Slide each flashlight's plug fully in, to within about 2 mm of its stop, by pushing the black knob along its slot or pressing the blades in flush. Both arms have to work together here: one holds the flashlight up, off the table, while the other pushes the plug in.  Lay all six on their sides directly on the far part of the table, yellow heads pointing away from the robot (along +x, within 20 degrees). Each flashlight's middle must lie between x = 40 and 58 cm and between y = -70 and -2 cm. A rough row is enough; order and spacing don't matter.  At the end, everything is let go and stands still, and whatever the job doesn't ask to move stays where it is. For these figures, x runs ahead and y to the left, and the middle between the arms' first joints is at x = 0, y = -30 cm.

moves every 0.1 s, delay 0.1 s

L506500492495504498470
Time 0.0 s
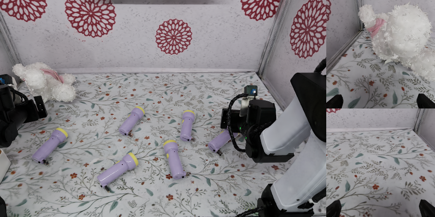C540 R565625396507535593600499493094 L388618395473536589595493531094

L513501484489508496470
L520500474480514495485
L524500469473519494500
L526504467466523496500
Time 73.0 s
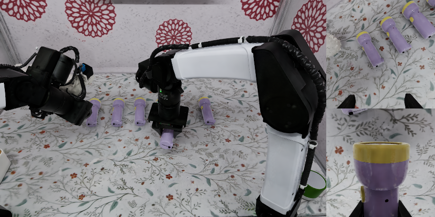C540 R504624369502600508597500476036 L441607376510574566588524459054

R497486521490539504490 L554502451527524487475
R496488521490537504490 L570494460530524482495
R496489518491531503490 L582491475528520478500
R496490514493525502490 L584491480525516474500
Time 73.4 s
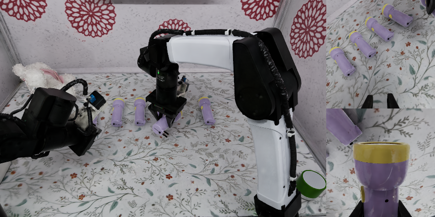C540 R501621378499600500582501442036 L458613359536559573575528440020

R499492505494516501490 L580490497520511472500
R501493498496509500490 L576484512517508469500
R503494496497505499490 L560477526513504471500
R502494497498503499490 L548469529511503474500
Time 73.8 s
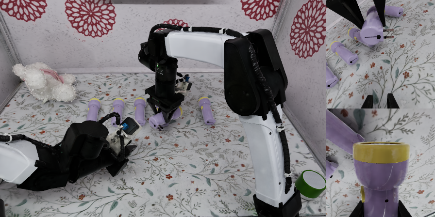C540 R500621381497600495572499430036 L482626358554545571567529431020

R502493498 L535458522510503477500
R501494499 L521462513508502482500
R501495499 L510475504505501488500
R502497499 L505485501503501492500
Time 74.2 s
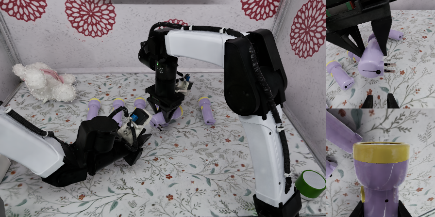C540 R500620381497600495571499429036 L489619363560531573570524432020

L504489500502501494500
L503492500501501495500
L502495500501500497500
L501498500
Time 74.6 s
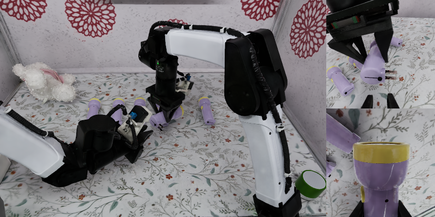C540 R501619381497600494570498429036 L491616364562527573570522432020

hold
hold
hold
L499502499
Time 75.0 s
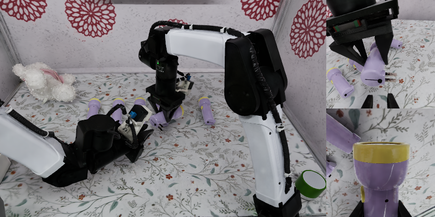C540 R501619381497600494570498429036 L491615364563525574570522432020

L499502499
L499502499
L499502499
hold
L499502500
L499502500
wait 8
R493501495500498500490
R486501490500495500490 L500501499
R480501484500493500490
R475501480500491500490
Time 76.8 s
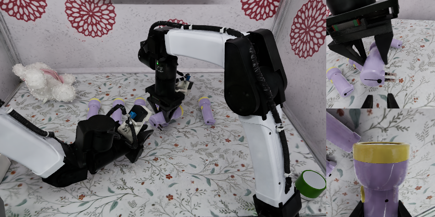C540 R500619380497600494571498430036 L491615364563526573570521432020

R479500482500492500490
R486500488500495500490
R491500490499497501490 L501498501
R490499489499497501490 L501497501
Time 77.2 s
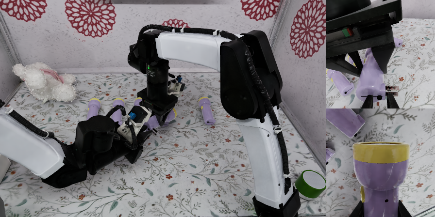C540 R495620377499600496575498434036 L490616364562526574571522433020

R490499489499497501490 L501497501500500499487
R490499488498497501490 L502497500500501499487
R495500490498499502490 L498496505500500499494
R501500492497500502490 L493494510
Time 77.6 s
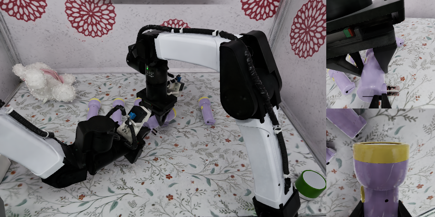C540 R495620377500600497576498435036 L490616364561527574571522433006

R506500494497502502490 L489493513501499499500
R512501494497503502490 L485491517502498499500
R513501489496502501490 L483489519502496499500
R514499485496501500490 L480486521503495499500
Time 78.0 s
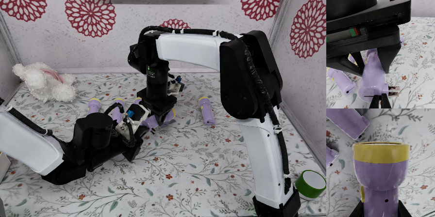C540 R495621378497600497575500433036 L488617366562528573570521432005

R513495485 L480483521504494499500
R515493484 L478481522505494498500
R515494484498499497490 L481482519505493498500
R517495482496499496490 L483484517505492498500
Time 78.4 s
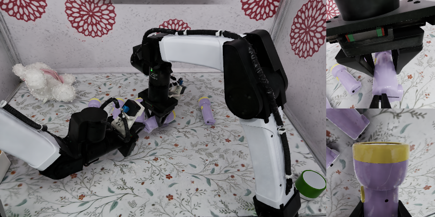C540 R494621378493600498573504432036 L485616369563529572569521431005

R519497480495498494490 L484486516505492498500
R519497480494498494490 L485486515505492498500
R519497480494498494490 L485486515505491498500
R519497479494498494490 L485486515505491498500
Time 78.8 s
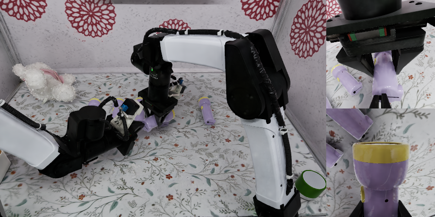C540 R494621379491600500573506432036 L485616369564529571569521430005

R519497480494498493490 L485486515504491498500
R519498480493498493490 L485487515504491498500
R519499480493498493490 L485488515504491498500
R519499480493498493490 L485488515504491498500
